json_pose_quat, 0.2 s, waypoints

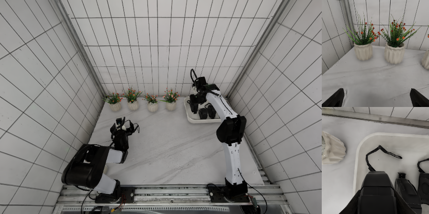R 554 -192 137, 44 6 -90, 13 -99 0, 45. L 382 316 111, 95 26 -18, 26 -97 -3, 93. Camera -53 61 796, 65 0 -76, 0 -100 0
{"right": {"position": [0.554, -0.192, 0.137], "rotation": [0.017, -0.972, -0.064, -0.226], "gripper": 0.045}, "left": {"position": [0.382, 0.316, 0.111], "rotation": [0.097, -0.762, -0.090, -0.634], "gripper": 0.093}}

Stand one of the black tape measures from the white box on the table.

{"right": {"position": [0.557, -0.193, 0.176], "rotation": [0.016, -0.961, -0.060, -0.268], "gripper": 0.030}}
